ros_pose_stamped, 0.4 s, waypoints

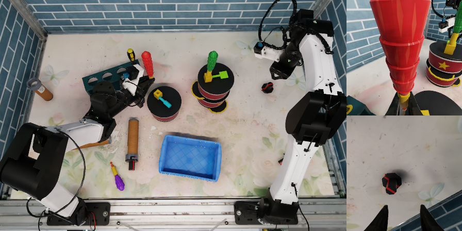R 472 -385 105, 10 -4 -99, 82 -57 10, 43. L 421 71 150, 69 -70 -16, -71 -70 0, 14. Camera 10 -12 845, 37 1 -93, 0 -100 -1
right_pose: {position: {x: 0.4721, y: -0.3854, z: 0.1046}, orientation: {x: 0.884, y: 0.464, z: 0.034, w: 0.038}}
right_gripper: {position: 0.0432}
left_pose: {position: {x: 0.4214, y: 0.0707, z: 0.1499}, orientation: {x: 0.702, y: -0.293, z: 0.599, w: 0.250}}
left_gripper: {position: 0.0138}

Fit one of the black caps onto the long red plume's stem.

right_pose: {position: {x: 0.4553, y: -0.3781, z: 0.0844}, orientation: {x: 0.881, y: 0.473, z: 0.004, w: 0.005}}
right_gripper: {position: 0.0439}
left_pose: {position: {x: 0.4216, y: 0.0711, z: 0.1497}, orientation: {x: 0.698, y: -0.293, z: 0.602, w: 0.253}}
left_gripper: {position: 0.0124}
